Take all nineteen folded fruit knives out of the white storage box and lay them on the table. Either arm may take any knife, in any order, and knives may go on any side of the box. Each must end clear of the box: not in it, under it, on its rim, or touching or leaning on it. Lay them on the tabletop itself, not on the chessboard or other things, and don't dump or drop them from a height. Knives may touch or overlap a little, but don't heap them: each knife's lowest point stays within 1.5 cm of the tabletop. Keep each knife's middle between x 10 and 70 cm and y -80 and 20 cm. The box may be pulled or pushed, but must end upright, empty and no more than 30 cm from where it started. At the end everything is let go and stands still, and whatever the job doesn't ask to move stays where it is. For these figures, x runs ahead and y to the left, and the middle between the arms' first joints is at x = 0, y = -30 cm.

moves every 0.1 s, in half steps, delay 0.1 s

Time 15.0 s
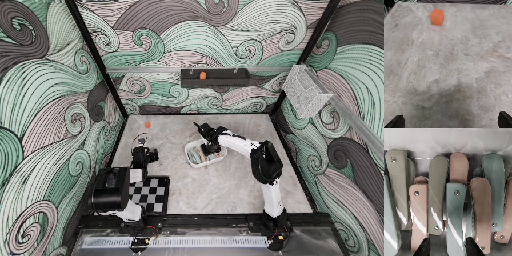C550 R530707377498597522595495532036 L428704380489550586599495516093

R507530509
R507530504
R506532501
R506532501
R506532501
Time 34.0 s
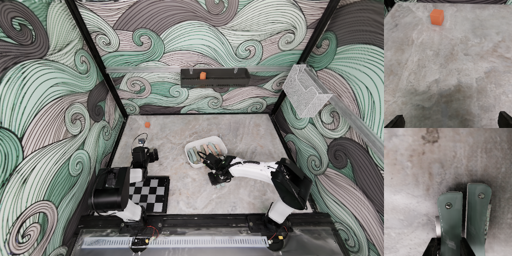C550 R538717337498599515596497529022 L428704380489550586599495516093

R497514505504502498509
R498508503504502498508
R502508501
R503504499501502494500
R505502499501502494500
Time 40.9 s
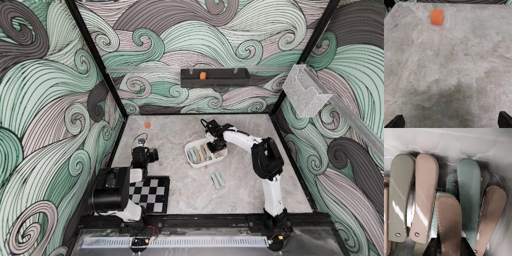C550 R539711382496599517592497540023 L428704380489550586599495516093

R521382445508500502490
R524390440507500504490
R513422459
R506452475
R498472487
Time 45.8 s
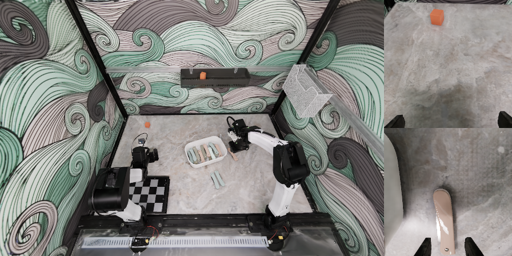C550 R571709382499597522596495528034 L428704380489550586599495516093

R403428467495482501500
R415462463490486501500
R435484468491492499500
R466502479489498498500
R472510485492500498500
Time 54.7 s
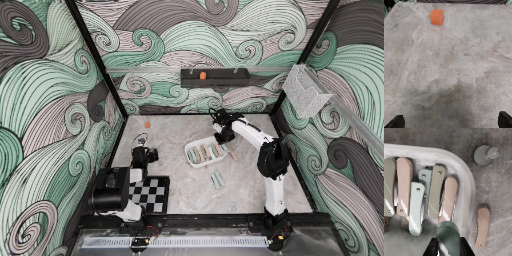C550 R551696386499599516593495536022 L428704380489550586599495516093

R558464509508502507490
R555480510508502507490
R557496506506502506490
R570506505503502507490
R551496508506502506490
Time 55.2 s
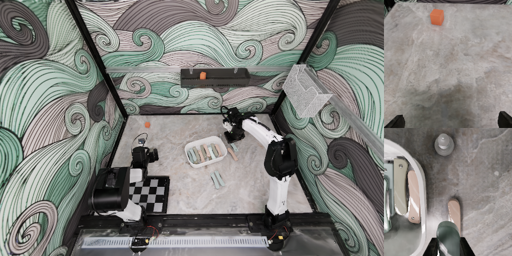C550 R563696388500599516595494531022 L428704380489550586599495516093

R545506511509500508490
R534524509509498508490
R531538507508498507490
R523548512509498508490
R519558516512498507490
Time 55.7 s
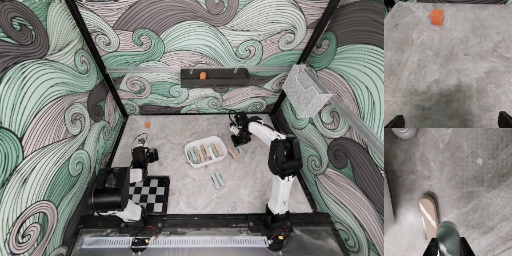C550 R576706388501599514596495528022 L428704380489550586599495516093

R505546515510498506490
R497544512508496507490
R492546516508498507490
R494548510506498506490
R496546502501498505490
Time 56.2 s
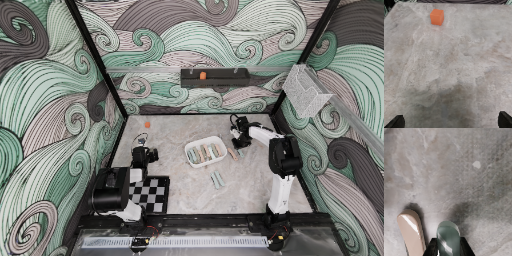C550 R578715389500598517596495528022 L428704380489550586599495516093

R495526504503498507514
R496510507503498507509
R496506502501498505508
R498506496
R498502496
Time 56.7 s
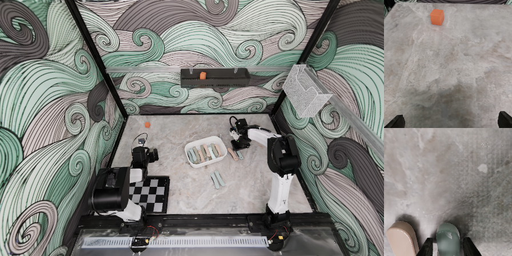C550 R577719390500598519596495528031 L428704380489550586599495516093

R498500496
R499470495
R499442495
R486402492
R472364492
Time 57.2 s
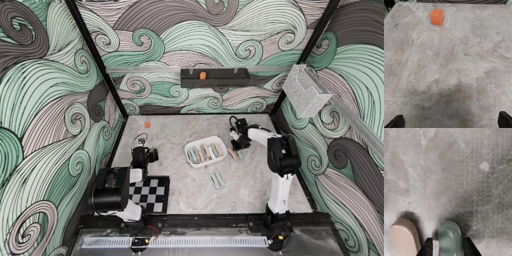C550 R577717390500599517596495529031 L428704380489550586599495516093

R442354479507502504500
R415362463509506505500
R402402450505506503500
R408436447501510503500
R424456456502512501500
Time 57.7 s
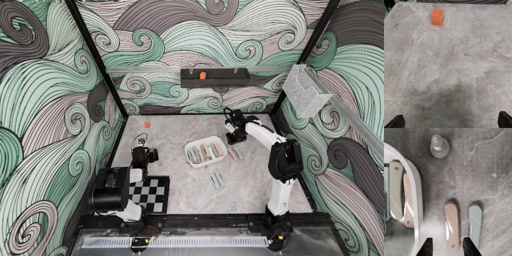C550 R563698387497598521595497530031 L428704380489550586599495516093

R429460462504514500500
R430456472509514501500
R435454477511514502500
R461458488510512503500
R470464491508512502500
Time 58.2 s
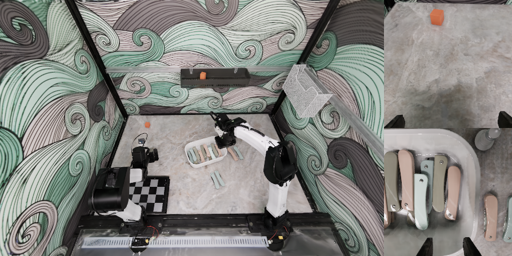C550 R548696380498598520596497527031 L428704380489550586599495516093

R476466493508510502500
R472466492509508501500
R468468490507506500500
R475470492506506501500
R483474494506506501500
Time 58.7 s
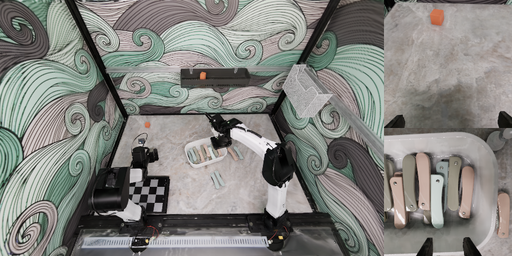C550 R543694378498598521597497524031 L428704380489550586599495516093

R487482495504506500500
R485482493504504498500
R483482494505504499500
R484482495
R490486497
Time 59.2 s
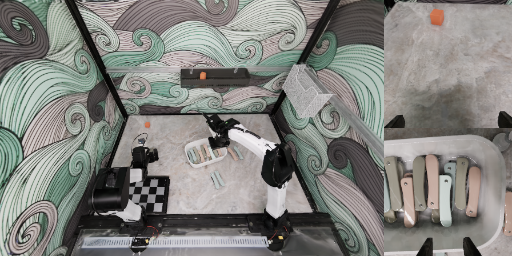C550 R539692376497597523597497523031 L428704380489550586599495516093

R496486500
R499486502
R499486502
R499486502
R499486502
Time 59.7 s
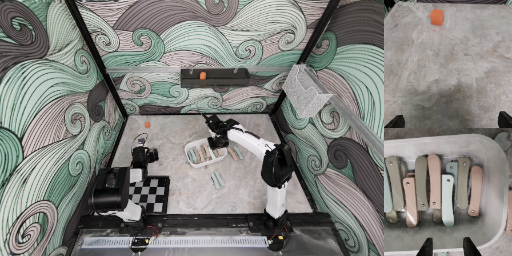C550 R538692376498597523597497522031 L428704380489550586599495516093

R499488502
R497492501
R500496500
R500496500
hold
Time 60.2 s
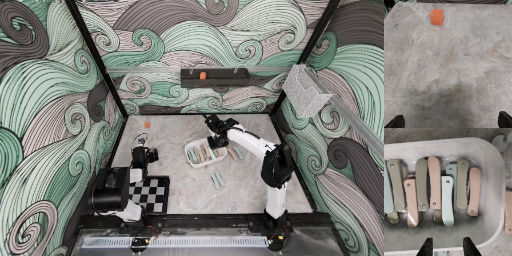C550 R538691376499597524598496521031 L428704380489550586599495516093

hold
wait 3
R501522494488500497505
R502544489477500496505
R503574483463500492500
R507600476452500490500
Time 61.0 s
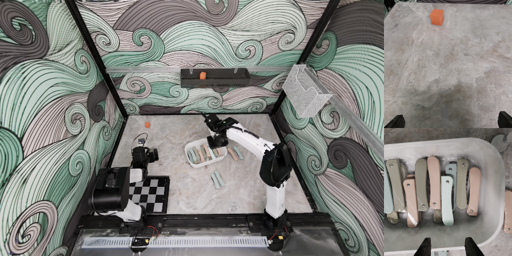C550 R538691377499597523598495521034 L428704380489550586599495516093

R509606470454500491500
R512600472462500493500
R512582477474500496500
R508574484484500500500
R508566486488500500500
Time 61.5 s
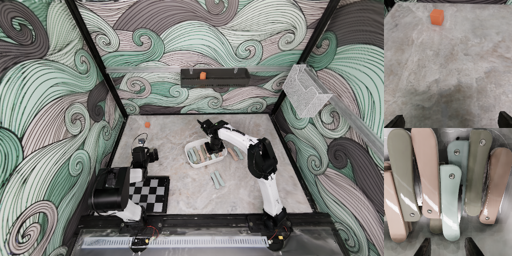C550 R537708374506600503597494522035 L428704380489550586599495516093

R506562490490500501500
R507548492492500502500
R508538495493500503500
R509530493492500502500
R511526493492500502500
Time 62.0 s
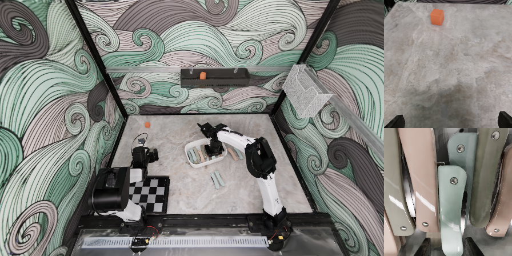C550 R537713374506600502597494522035 L428704380489550586599495516093

R510524492492500502500
R511524490490498501500
R511524490490498501500
R512524488490498501500
R509522489491500499466
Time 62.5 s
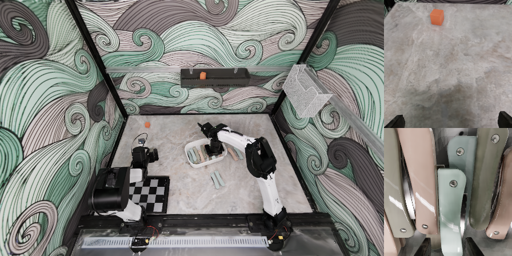C550 R537714374505600502597495522035 L428704380489550586599495516093

R506518490494500499466
R500510496497500501480
R500508496497500501480
R500488493496500500480
R497468493
R492432490
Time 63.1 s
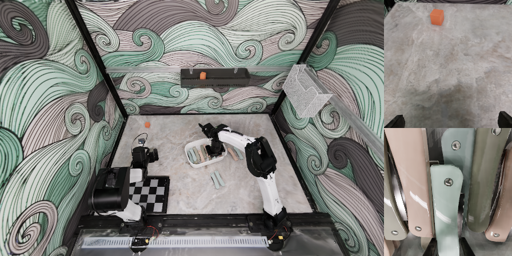C550 R539715373505600499597496522022 L428704380489550586599495516093

R486396492
R498378476
R519378453
R535394430
R537392427
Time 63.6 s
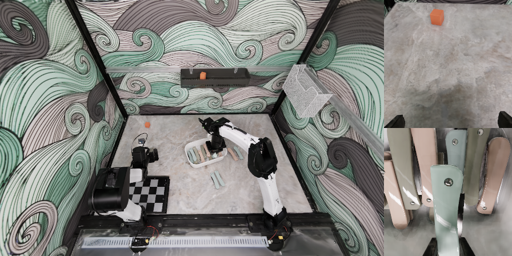C550 R539703371505600497597496522022 L428704380489550586599495516093

R522414448
R511440467
R502464480
R499472486
R498472487
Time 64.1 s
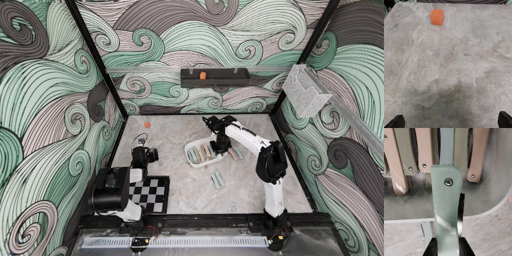C550 R543694365505600496597496523022 L428704380489550586599495516093

R499472490506500501490
R500474496506500501490
R503482499
R502494501
R501502503
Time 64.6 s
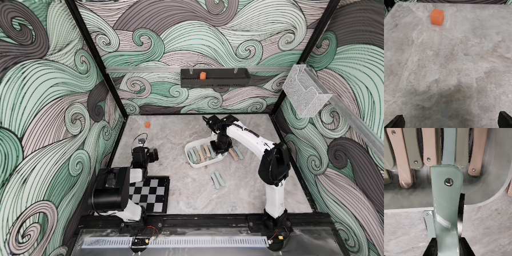C550 R543690363504600498597496522022 L428704380489550586599495516093

R500504504
R500504504
R500504504
R500504504
R500504504
R498504503
R500504504
R500504504
R498504503
R498504503
R498504503
R498502503
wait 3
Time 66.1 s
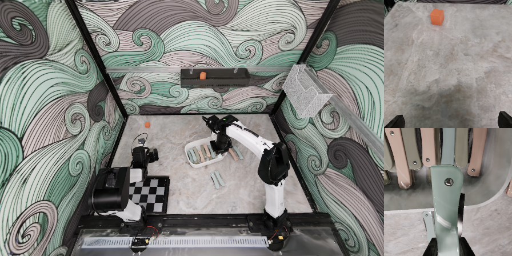C550 R543690364505600498597496522022 L428704380489550586599495516093

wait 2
R514500473
R527500447502496501490
R526498448
R528488442505496503490
R527488444509496505490
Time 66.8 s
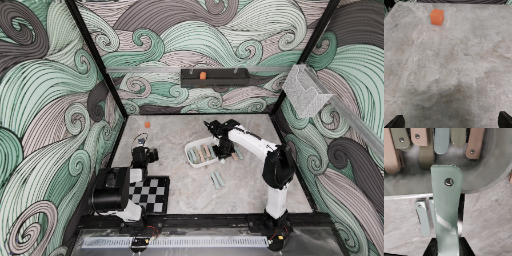C550 R546693357507600495597495523022 L428704380489550586599495516093

R536500428505494503490
R535516430505494503490
R531530437506494506490
R527538444504494505490
R520554459504494505490
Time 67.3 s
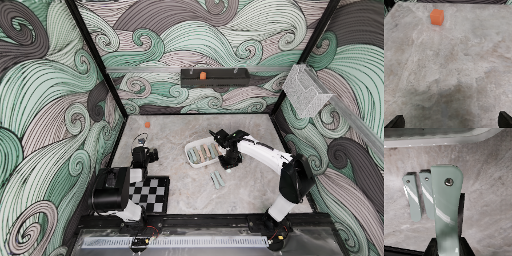C550 R553696343507600496596494526022 L428704380489550586599495516093

R511564469508494507490
R505558480508496507490
R499558490508496507490
R495556501509498508490
R495560504508498507490
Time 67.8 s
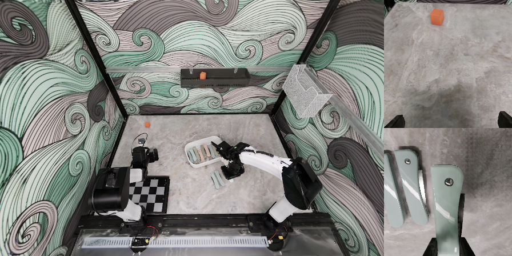C550 R557708337507600496596494528022 L428704380489550586599495516093

R497560501504498505490
R496550502
R497542501
R498524499503498502514
R500514496502498501509
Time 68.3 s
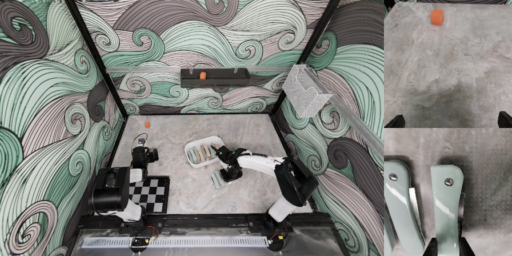C550 R556717338505600498596496528022 L428704380489550586599495516093

R501508494502498501507
R505508491
R508504491
R509502489
R508468491
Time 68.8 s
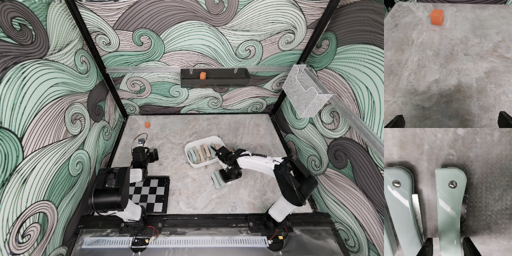C550 R555718338504600500596496528030 L428704380489550586599495516093

R504434493
R491392507
R475362522505500503500
R455372540510502503504
R444398546513504501500
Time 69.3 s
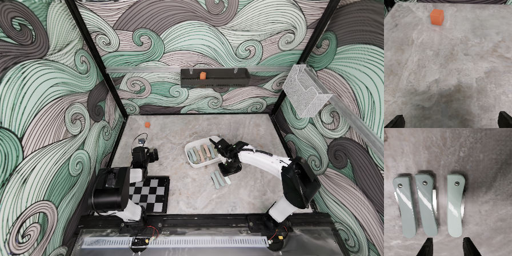C550 R551703343502600503596497529031 L428704380489550586599495516093

R444440546510506499500
R448478548507508497500
R452494548507510497500
R467496536507508497500
R461488542509508501500
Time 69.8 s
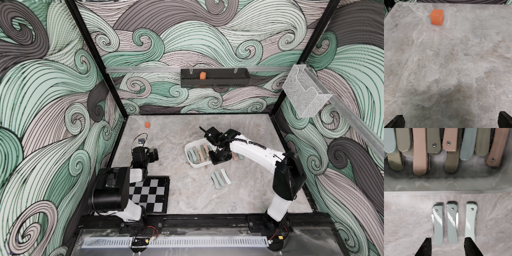C550 R538693354500599512596497527033 L428704380489550586599495516093

R455486548512508503500
R448486555512508503500
R463492538509506501500
R469494533509506501500
R475494529509506501500
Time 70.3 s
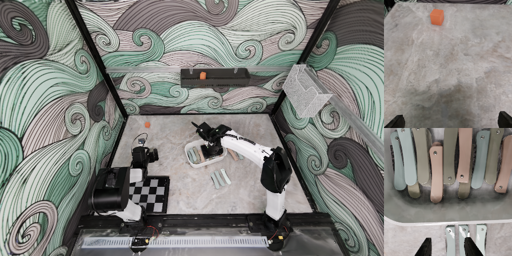C550 R529692363499598518597496525033 L428704380489550586599495516093

R472492532508504502500
R475494527506504501500
R479494523506504501500
R485494517504504500500
R488496516
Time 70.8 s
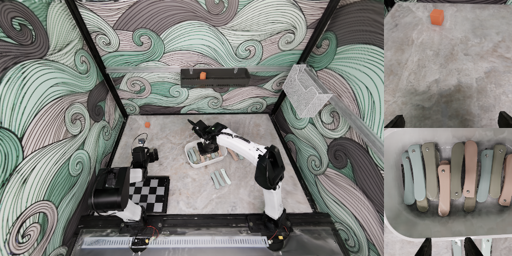C550 R524692367498598522597496523033 L428704380489550586599495516093

R488496516504504500500
R489498514
R489498514
R491496511
R496498507
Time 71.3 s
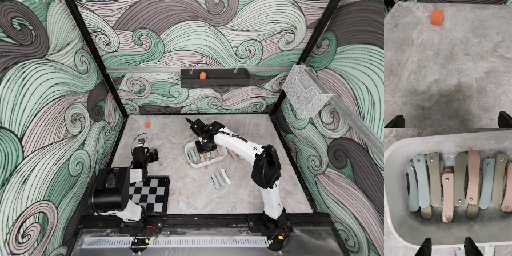C550 R521691370498597523597497523033 L428704380489550586599495516093

hold
hold
R502522497490502497500
R502544492481502493500
R504570486467502489500
R507588481457504490500
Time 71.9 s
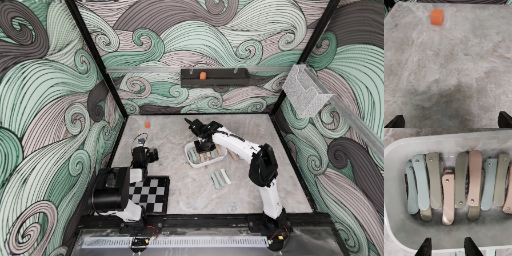C550 R521694371500598520597495523033 L428704380489550586599495516093

R508590479460504492500
R512586477465504496500
R512570484478504498500
R507560488486502501500
R507552492491502504500
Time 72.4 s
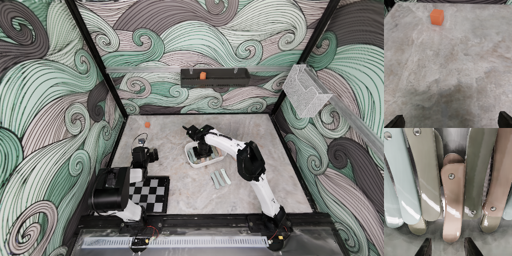C550 R521710368507600502597493523033 L428704380489550586599495516093

R504548498493502503500
R504534500495502504500
R505522503495502504500
R508516502495502504500
R509514501495502501500
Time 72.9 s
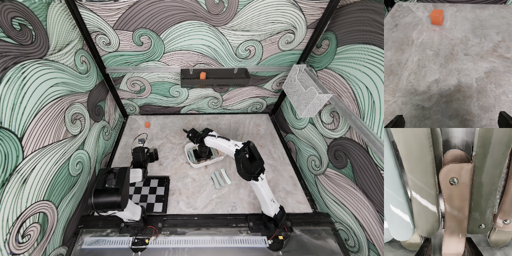C550 R521715367506600501597494523033 L428704380489550586599495516093

R508514498495502501500
R509512496495502501500
R508512495495502501500
R507512497
R505506499497500501467
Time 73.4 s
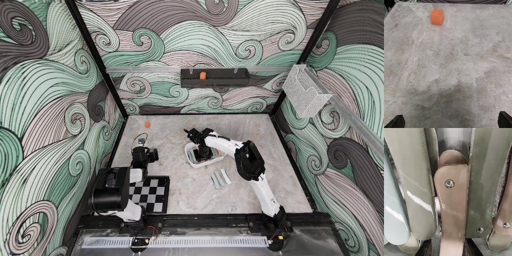C550 R522716367506600500597494522033 L428704380489550586599495516093

R501502498497500501467
R501502498497500501480
R501502498498500499481
R499480497498498499481
R498460496
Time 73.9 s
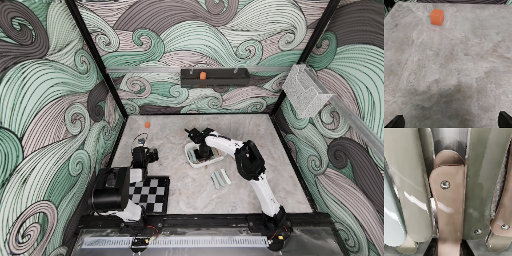C550 R522716367505600499597495522021 L428704380489550586599495516093

R502424497
R506390501
R525380482
R546382462
R560394443
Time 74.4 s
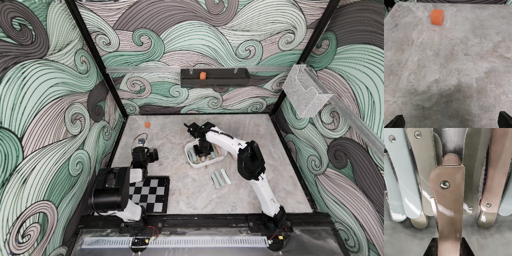C550 R522706368505600499597495522021 L428704380489550586599495516093

R558394442
R538418460
R522444478
R512466488
R510476492
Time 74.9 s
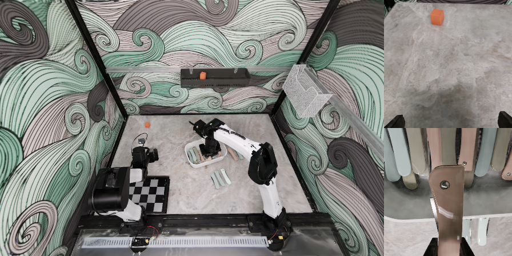C550 R529694361506600498597495523021 L428704380489550586599495516093

R509476493
R509476493
R508476495
R505478496
R503482499
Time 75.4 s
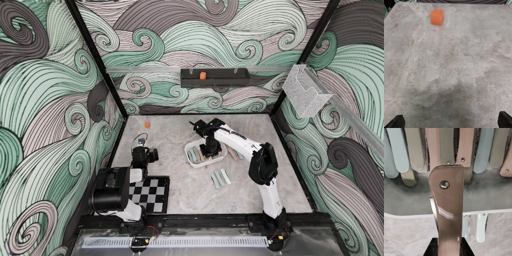C550 R530692360506600497597494523021 L428704380489550586599495516093

R502492501
hold
hold
R499502502
R499502502
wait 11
R499502471
R500502442500498500490
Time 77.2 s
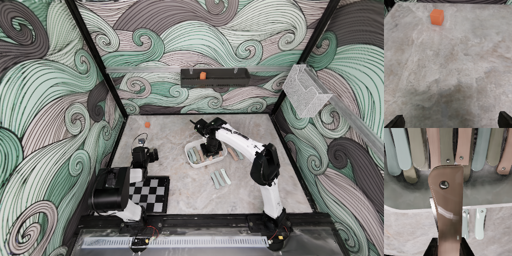C550 R530691359506600498597495523021 L428704380489550586599495516093

R499500443
R490490436504496505490
R484490434508496507490
R489498421506496506490
R489514421504498505490
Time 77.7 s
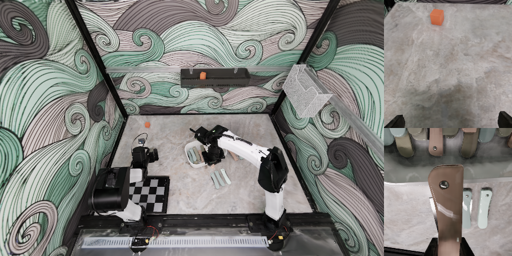C550 R532693347508600496596493526021 L428704380489550586599495516093

R489528426505498508490
R488538434505500508490
R485552447505500508490
R479562462507500509490
R480556474507502509490
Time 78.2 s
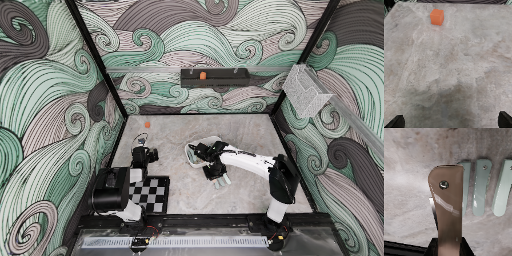C550 R533700332509600496595492529021 L428704380489550586599495516093

R480560486507502509490
R478562494505502510490
R479564499505502508490
R482564499503502507490
R481554500
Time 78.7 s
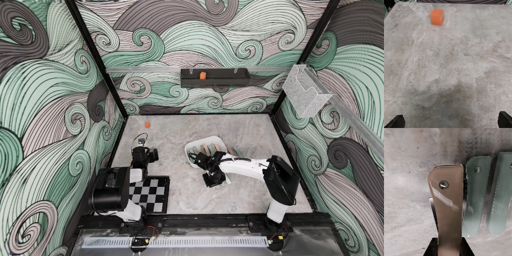C550 R533712329507600498596494529021 L428704380489550586599495516093

R486546496
R486530496501500503514
R489520496501500503509
R492514493500500500508
R495514490
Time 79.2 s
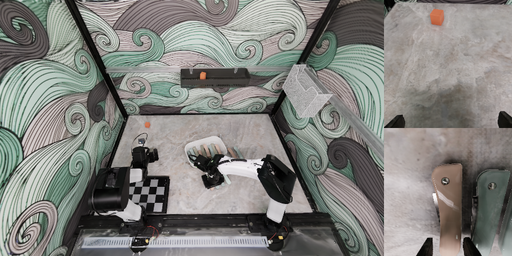C550 R531718331504600500596496529030 L428704380489550586599495516093

R498510487
R498508487
R501476491
R501446494
R501406510500502500514
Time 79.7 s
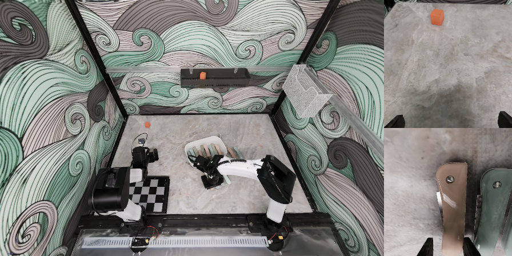C550 R531717330505600499596495529030 L428704380489550586599495516093

R497372528503502502514
R500368558511504504522
R509384582517506503515
R521426590517506499508
R523456591516504496500
